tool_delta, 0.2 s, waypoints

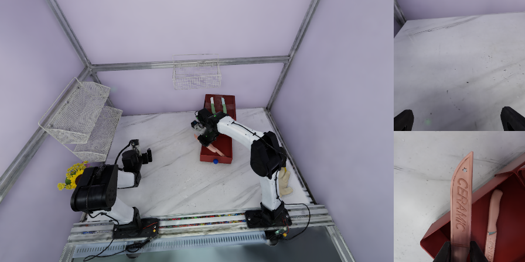R 31 728 504, -20 96 19, 70 0 72, 18. L -339 774 484, -14 43 89, 99 7 12, 89. Camera 847, -1 78 63, 100 2 0

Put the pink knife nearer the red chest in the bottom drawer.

R490524477499506502482 L500500500500500500501
